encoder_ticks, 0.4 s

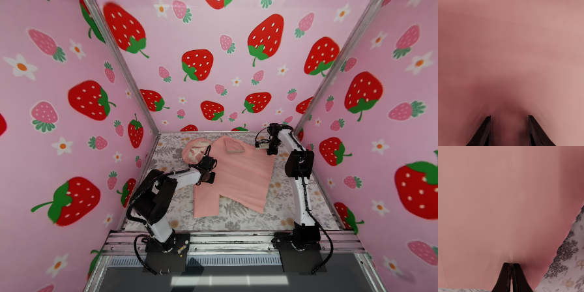R joints 1 153 142 -79 1 -74, 510 -300 23, 2 0 -100, 96 -27 2, 5. L joints -31 103 54 -18 -7 -13, 335 130 23, 40 -11 -91, -27 -96 -1, 40. Camera -52 63 799, 64 0 -77, -1 -100 0
2064,3785,3665,1154,2054,1205,5,1698,3215,2661,1847,1972,1897,40

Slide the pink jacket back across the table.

2065,3790,3668,1157,2049,1222,0,1682,3210,2648,1817,1979,1887,40
